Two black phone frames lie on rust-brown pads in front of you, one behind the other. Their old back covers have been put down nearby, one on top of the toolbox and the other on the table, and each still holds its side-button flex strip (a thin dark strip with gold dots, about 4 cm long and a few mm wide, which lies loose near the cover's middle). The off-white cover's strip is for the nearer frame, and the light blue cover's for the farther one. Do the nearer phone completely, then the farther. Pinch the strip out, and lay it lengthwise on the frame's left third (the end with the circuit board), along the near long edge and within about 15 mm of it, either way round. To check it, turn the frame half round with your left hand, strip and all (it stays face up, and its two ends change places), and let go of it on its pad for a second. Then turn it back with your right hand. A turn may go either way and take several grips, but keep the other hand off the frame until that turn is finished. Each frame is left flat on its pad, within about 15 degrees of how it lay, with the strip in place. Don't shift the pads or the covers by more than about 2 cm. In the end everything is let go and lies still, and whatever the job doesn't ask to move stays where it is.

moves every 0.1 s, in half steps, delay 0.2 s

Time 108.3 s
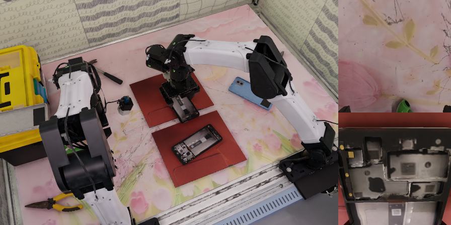C559 R510704384505600498585497553073 L448691349500600498538498408090

R483464507502342512500
R483464509502342512500
R483472507502362512500
R483482507502380512500
R485494507502420512500
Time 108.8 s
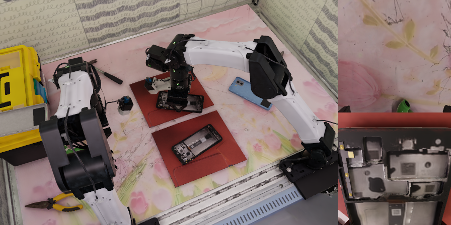C559 R511704383505600497508503600073 L448691349500600498538498408090

R485506505504452509500
R487510505504474509500
R485506505504486509500
R484504503502492510500
R486504501501494508500
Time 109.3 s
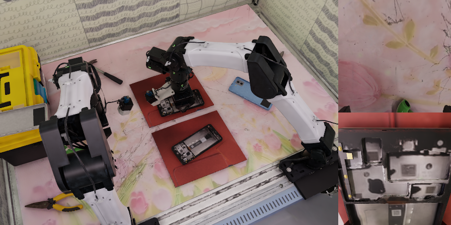C559 R511706384505600498469503595074 L448691349500600498538498408090

R488504500501494508500
R488504500501494508500
R486504501501494508518
R488504500501494508518
R484504503502496510512
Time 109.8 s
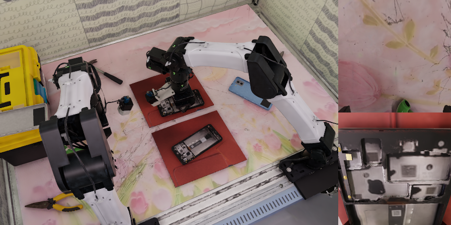C559 R511707384505600498467503594076 L448691349500600498538498408090

R477506508505498513500
R478506510503498514500
R478506510503498514500
R478478510502498512500
R478452510503498514500
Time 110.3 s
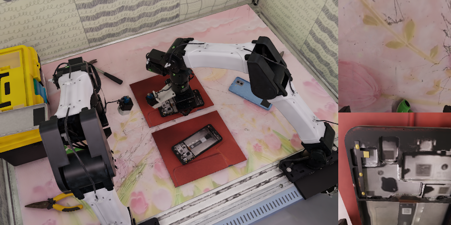C559 R512706382507600498466504594090 L448691349500600498538498408090

R478432510503498514500
R479416508502498512500
R523402514502500510500
R569398521499500506500
R613402529
R622388540502500512500
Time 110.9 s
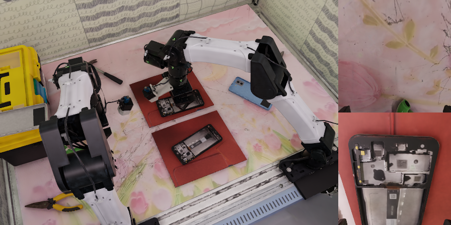C559 R511700385504600499465503594090 L448691349500600498538498408090

R618398543507498517500
R613420539508494519500
R613450539510492519500
R612466544509492517500
R591470540510492519500
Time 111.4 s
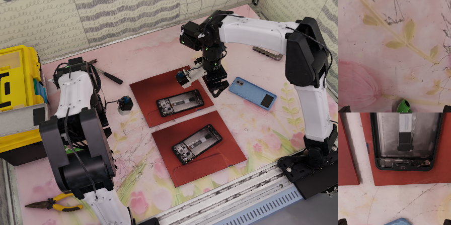C559 R540691392508600495468507595090 L448691349500600498538498408090

R568468538512490518500
R529464525514490518500
R503462514513490516500
R487462507513492516500
R486462503511496514500
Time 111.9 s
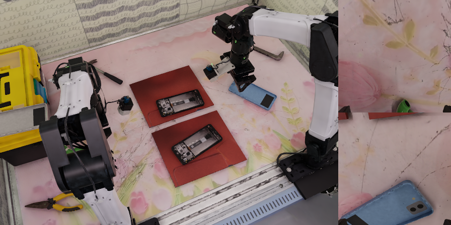C559 R559692398507600494468508594090 L448691349500600498538498408090

R488462502511496514500
R488460502511498514500
R490462500509498513500
R492472500506500509500
R493488497
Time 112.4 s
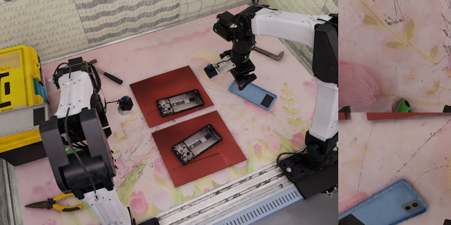C559 R558690399503600497466504594090 L448691349500600498538498408090

R496500499
R498502498
hold
hold
hold
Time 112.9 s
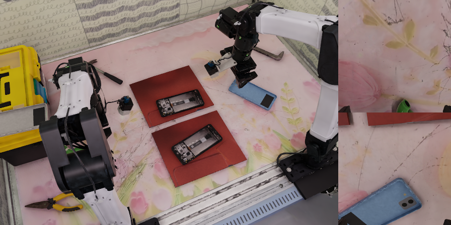C559 R557687398500600499465501594090 L448691349500600498538498408090

hold
hold
hold
hold
hold
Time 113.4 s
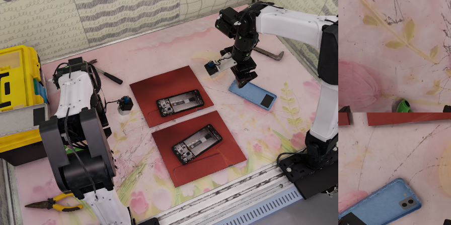C559 R557687398500600499465501594090 L448691349500600498538498408090

hold
hold
hold
hold
hold
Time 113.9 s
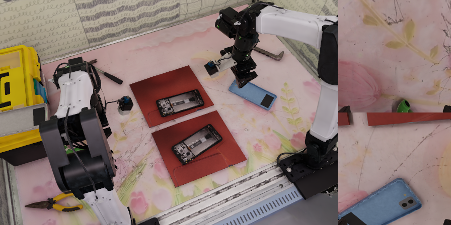C559 R557687398500600499465501594090 L448691349500600498538498408090

done
